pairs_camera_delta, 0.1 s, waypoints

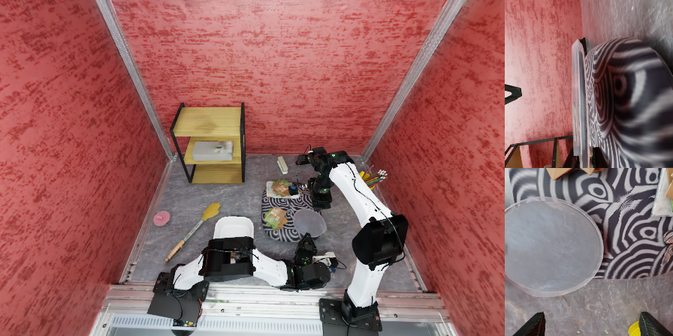R 249 131 807, 0 62 78, 1 -78 62, 66. L 217 273 804, 31 -58 76, -8 78 62, 7. Camera 883, -1 -65 -76

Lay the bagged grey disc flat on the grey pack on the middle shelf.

R: position x=+4 y=-5 z=-7 rotation rx=+1.4 ry=-0.6 rz=-0.3 grip=+1 | L: position x=-4 y=-12 z=-16 rotation rx=+0.7 ry=+0.3 rz=-1.6 grip=-7
